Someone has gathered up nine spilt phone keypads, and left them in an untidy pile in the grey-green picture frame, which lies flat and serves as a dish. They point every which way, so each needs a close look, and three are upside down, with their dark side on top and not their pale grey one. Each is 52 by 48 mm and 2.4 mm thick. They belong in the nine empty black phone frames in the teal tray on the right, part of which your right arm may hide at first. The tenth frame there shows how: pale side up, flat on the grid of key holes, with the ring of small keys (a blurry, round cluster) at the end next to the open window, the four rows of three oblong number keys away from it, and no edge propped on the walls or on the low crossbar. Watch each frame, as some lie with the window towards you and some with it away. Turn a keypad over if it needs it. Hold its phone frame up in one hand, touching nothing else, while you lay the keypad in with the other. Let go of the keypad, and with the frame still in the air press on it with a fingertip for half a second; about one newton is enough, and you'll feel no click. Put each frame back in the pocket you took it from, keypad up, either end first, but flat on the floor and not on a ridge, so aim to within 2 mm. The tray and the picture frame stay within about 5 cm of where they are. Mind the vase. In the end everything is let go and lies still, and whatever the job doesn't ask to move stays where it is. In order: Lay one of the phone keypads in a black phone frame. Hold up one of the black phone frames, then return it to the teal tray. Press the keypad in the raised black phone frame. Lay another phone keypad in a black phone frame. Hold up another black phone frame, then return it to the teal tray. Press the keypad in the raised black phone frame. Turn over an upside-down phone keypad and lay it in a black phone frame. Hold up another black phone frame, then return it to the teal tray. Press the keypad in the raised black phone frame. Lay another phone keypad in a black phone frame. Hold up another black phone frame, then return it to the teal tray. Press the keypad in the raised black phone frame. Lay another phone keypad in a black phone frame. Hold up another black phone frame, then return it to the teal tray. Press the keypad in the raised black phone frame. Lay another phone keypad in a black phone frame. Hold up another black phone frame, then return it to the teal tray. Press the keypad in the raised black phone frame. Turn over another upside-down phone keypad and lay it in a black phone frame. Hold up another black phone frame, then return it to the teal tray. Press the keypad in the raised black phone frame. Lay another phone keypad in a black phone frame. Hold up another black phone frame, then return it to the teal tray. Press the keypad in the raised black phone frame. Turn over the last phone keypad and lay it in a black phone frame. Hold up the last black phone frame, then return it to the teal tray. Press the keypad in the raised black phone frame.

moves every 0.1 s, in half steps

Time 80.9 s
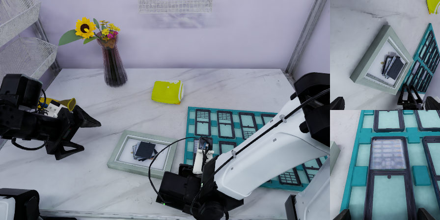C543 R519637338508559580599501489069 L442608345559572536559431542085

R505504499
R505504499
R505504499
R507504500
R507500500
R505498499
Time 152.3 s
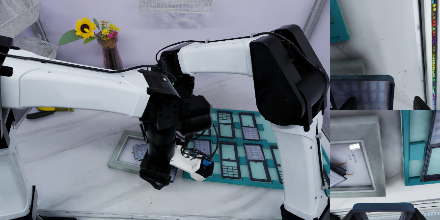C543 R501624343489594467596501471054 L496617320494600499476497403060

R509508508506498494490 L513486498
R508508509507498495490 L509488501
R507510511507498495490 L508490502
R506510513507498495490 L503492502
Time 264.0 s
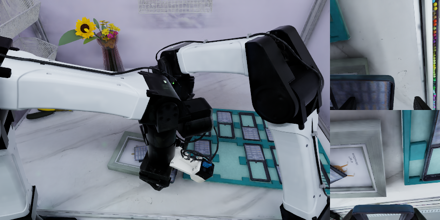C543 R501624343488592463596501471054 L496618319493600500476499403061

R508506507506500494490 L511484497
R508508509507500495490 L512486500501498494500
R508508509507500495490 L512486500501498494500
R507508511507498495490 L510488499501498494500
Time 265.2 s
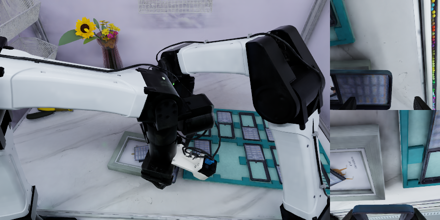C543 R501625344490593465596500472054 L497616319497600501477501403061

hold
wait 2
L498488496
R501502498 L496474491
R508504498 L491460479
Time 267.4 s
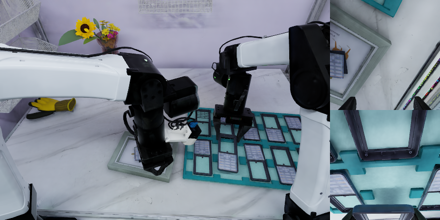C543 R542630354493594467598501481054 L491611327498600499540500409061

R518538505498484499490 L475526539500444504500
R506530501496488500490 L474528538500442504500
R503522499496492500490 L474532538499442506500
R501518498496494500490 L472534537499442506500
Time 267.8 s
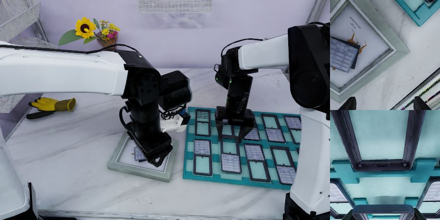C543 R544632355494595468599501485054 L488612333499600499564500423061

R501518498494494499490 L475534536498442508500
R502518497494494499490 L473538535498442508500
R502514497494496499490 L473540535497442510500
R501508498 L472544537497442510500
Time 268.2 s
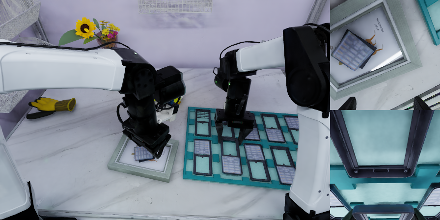C543 R544634354495594466599501487054 L486613339501600499583499444061

L472548537496442511500
L473548535497442510500
L472548532497442510500
L472546532497442510500
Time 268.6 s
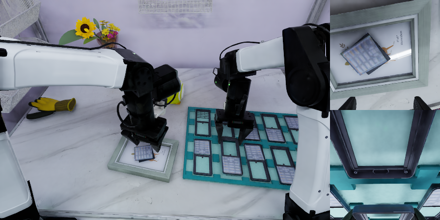C543 R544634354495594466599501487054 L484616344501600498595498468061

L475542523497456510500
L475544520496460511500
L476542518496464511500
L473544519494464510500
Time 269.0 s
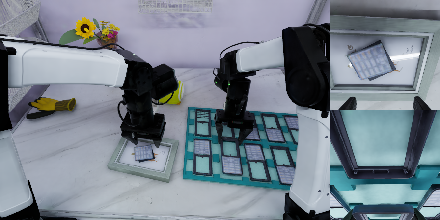C543 R544634354495594465599501487054 L482618348502600498599498487061

L475540516496472511500
L477538512497472510500
L478538510496472511500
L475542511494470510500
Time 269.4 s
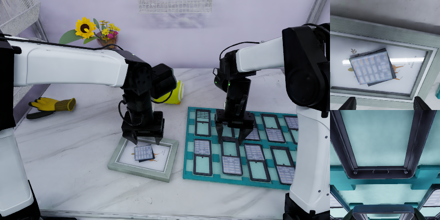C543 R544634354495594465599501487054 L482619350503600499600497500061

L473544510494466510500
L475542507494464510500
L478538501494472510500
L478536499496482511500
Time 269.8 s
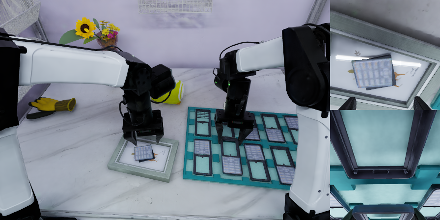C543 R544634354495594465599501487054 L481621351504600499599497514061

L478534499495488513500
L476534498495492513500
L478532499495496513500
L478532499496496511500
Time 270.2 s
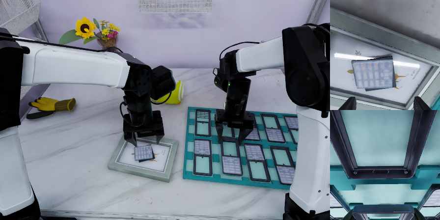C543 R544634354495594465599501487054 L481622351502600498599498517061

L478528499496498511500
L482516499498498508500
L492506502
hold
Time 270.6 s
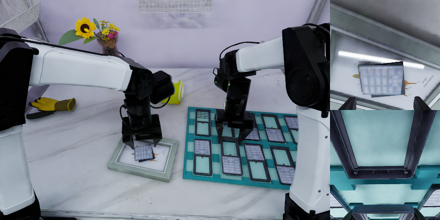C543 R544634354495594466599501487054 L479625351499600497598502518061

hold
hold
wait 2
R500508500 L497514498
R498516499 L497526498499500497500
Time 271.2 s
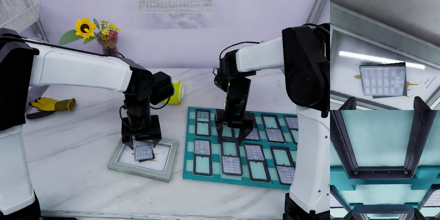C543 R544634354495594465599500487054 L478626351498600496598503518061

R497518501 L498528499
R497518501 L502526504
R500518500 L509520505501500494500
R500516500 L509520505501500494500
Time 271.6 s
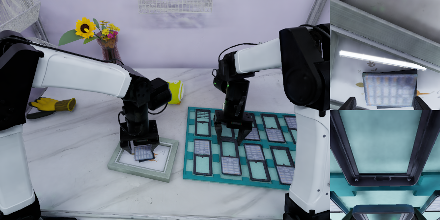C543 R544636355495594466599501488054 L476630350498600496598503519061

R500514496 L510514503
R501514494 L510512503501500494500
R501514494 L510512503500500493500
R501512494 L508510502
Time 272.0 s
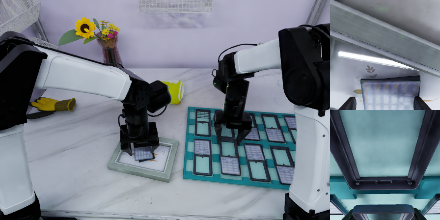C543 R544636355495594466599501488054 L476632350498600496598502519061

R502512492 L508506502
R502512492 L508504502
R502512492 L508504502
R501512494 L509504501
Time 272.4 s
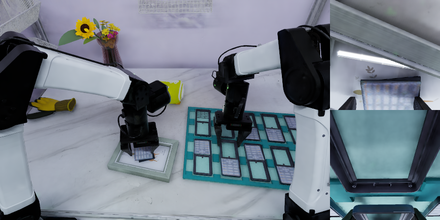C543 R544637355495594465599501488054 L476632350499600496598502520061

R499510497 L508504502
R500510500 L507504500
R500510500 L507504500
R498508499 L507504500
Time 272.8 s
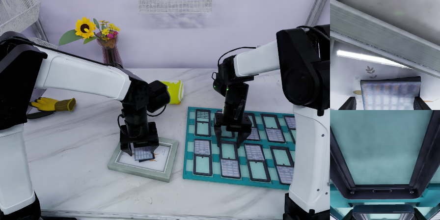C543 R544639355495594466599501488054 L476632350499600496598501520061

R498506499 L506504501
L504504500
L504504500
L504504500
L504504500
L504504500
L504504500
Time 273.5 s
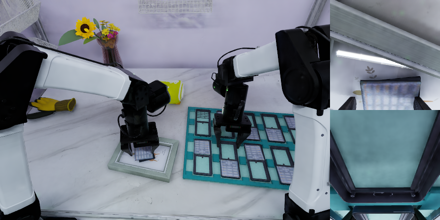C543 R544639355495594466599501488054 L476632350500600496598501520061

R501502498500500500517 L509504501
R501500498500500500517 L512506500
R501500498500500500513 L512504500
L509504501
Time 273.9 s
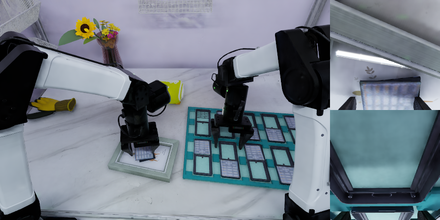C543 R544640354495594465599500488069 L477632351500600496598501520061

R499496502 L509504501
R499492502 L509504501
R501480503 L509504501
R501468503 L509504501
R501454503 L509504501
R500442504 L508504502
R498442508516500500500 L509504501
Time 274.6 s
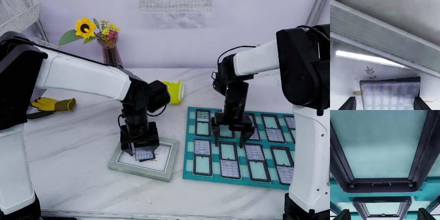C543 R544637354496593464599500488069 L477632351500600496598501520061

R494446510529500498500 L509504501
R489452515541500496500 L509504501
R483464522549500496500 L509504501
R477476535554502494500 L509504501
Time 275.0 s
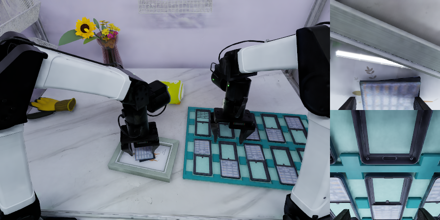C543 R542631354498598479599500489069 L477632351500600496598501520061

R476480546559504494500 L509504501
R474482554561504494500 L508504502
R473480558566504494500 L508504502
R470480564567506495500 L509504501
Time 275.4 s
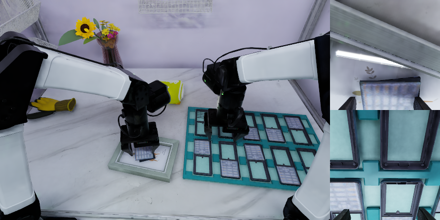C543 R537631357502600503600499491069 L477632351500600496598501520061

R469480565569506496500 L509504501
R469478570569506496500 L508504502
R469474570571506497500 L508504502
R468472572573508498500 L508504502
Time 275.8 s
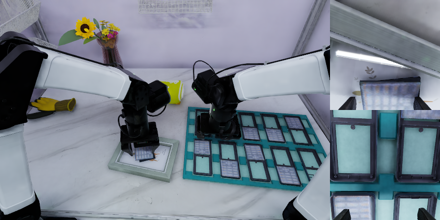C543 R533633361506596528600496492069 L477632351500600496598501520061

R468470572574508499500 L508504502
R477464565559508502500 L509504501
R478462566558508503500 L509504501
R479460564555508504500 L508504502
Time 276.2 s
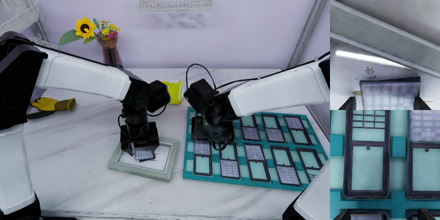C543 R530634366509587548599495491069 L477632351500600496598501520061

R478466554554506503500 L508504502
R480466546542506503500 L509504501
R483468546544506504500 L509504501
R485474542544506504500 L508504502
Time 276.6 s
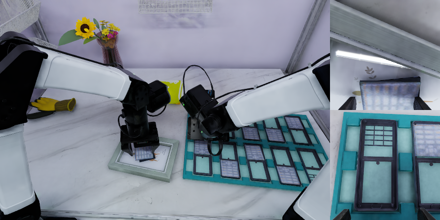C543 R528633369509578561599496490069 L477632351500600496598501520061

R488482537543506502500 L508504502
R489482535546506501500 L508504502
R488476537550504501500 L509504501
R490470533542504503500 L509504501
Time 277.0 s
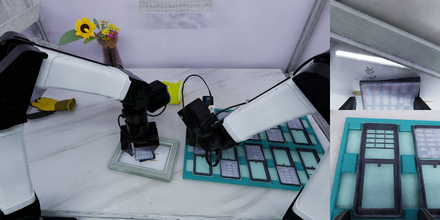C543 R527636370511569571599495490069 L477632351500600496598501520061

R492464534532504505500 L508504502
R491456536527504506500 L508504502
R492462530520504505500 L509504501
R496468523517504503500 L509504501
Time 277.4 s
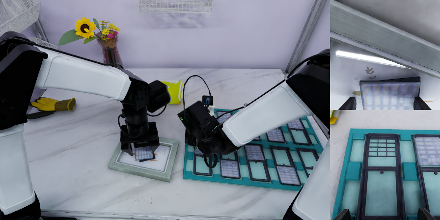C543 R527634372511564576599497489069 L477632351500600496598501520061

R495472520514502504500 L508504502
R495476518512502503500 L508504502
R495482513508502502500 L509504501
R498488508 L508504502
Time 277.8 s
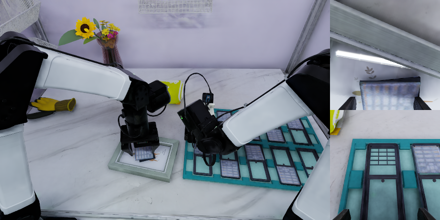C543 R527631374512561579599497487069 L477632351500600496598501520061

R497492505 L509504501
R497492505 L508504502
R495494504 L509504501
R496496502 L509504501
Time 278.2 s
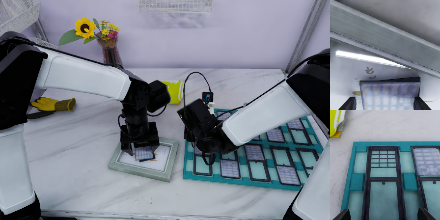C543 R526631374511560579599498487069 L477632351500600496598501520061

L509504501
L508504502
L508504502
R501510498 L512504503
R503518499499498502500 L515506502
R501520498 L517506503
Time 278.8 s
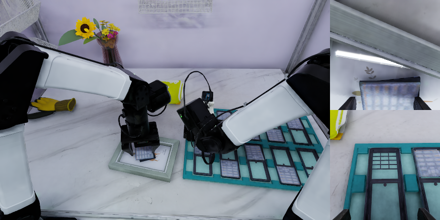C543 R526630375511559580599499487069 L477633351500600496598500520061

R502526497 L515506502
R502532492 L512504500
R506532490496496500500 L508500498
R506530490494496499500 L508500498
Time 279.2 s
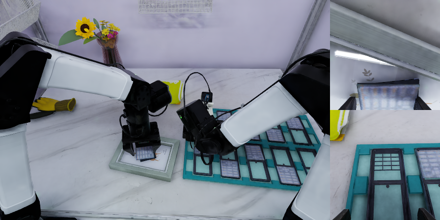C543 R525631375510558581599500487069 L478633351501600496598500520060

R506530490494496499500 L508500498
R505528491494496499500 L508500498
R506532490494496499500 L508500498
R507534488494496499500 L508500498
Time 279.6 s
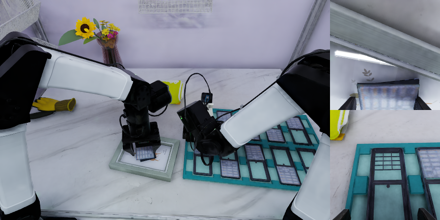C543 R525632376510558581599501488069 L478633351501600496598500520060

R507536488494498499500 L508500498
R507536488494498499500 L508500498
R506530490494498499500 L508500498
R506526490494498499500 L508500498
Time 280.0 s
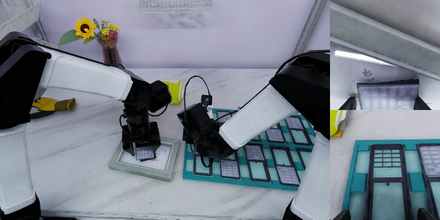C543 R525634376510558581599500488069 L478633351501600496598500520060

R506522490494498499500 L508500498
R507522488494498499500 L508500498
R507522488494498499500 L508500498
R507524488494498499500 L508500498
R506520490496498500500 L508500498
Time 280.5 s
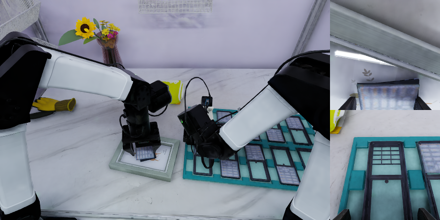C543 R526635375510559580599500488069 L478633351501600496598500520060

R504514493 L508500498
R501506498 L508500498
L508500498
L508500498
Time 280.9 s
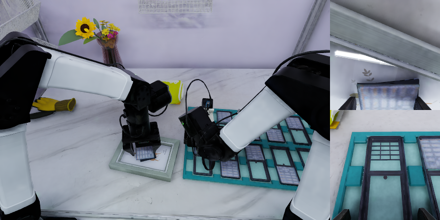C543 R526636374509560580599500489069 L478633351501600496598500520060

L508500498
L508500498
L508500498501500503487
L508500498501500503487
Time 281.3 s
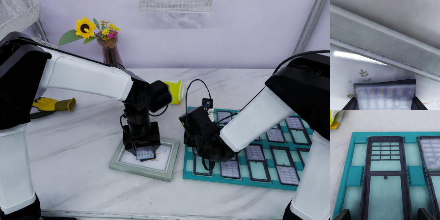C543 R526636374509560580599500489069 L479633351502600496598499519053

L505500499501500503493
hold
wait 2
L499496497500498504506
L499494497
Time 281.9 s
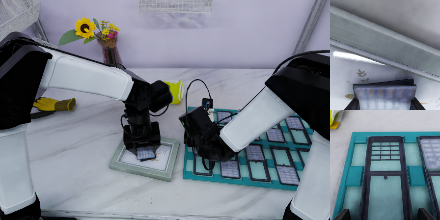C543 R526636374509560580599500489069 L479633351502600496598499520051

L501486498
L501478498
L501468498501512503500
L501458498501522503500
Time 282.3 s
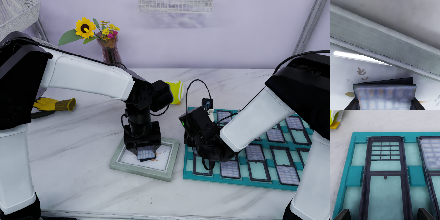C543 R526636374509560580599500489069 L479632351501600496598500518051

L499446495501534503500
L498436492502542501500
L492426486502548501500
L491416483503552499500
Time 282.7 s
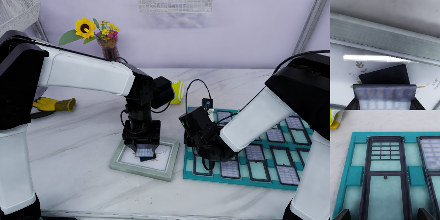C543 R526636374509560580599500489069 L479629350499600494600501500051

L493410484504550498500
L494412483504550498500
L493426484504546498500
L491438483503542499500
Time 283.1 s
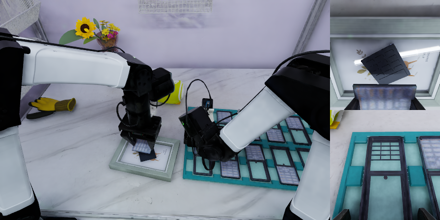C543 R526636374509560580599500489069 L479621349498600494598501479051

L491450488504530498500
L495454493504520498500
L499456497505510496500
L499458497505506496500
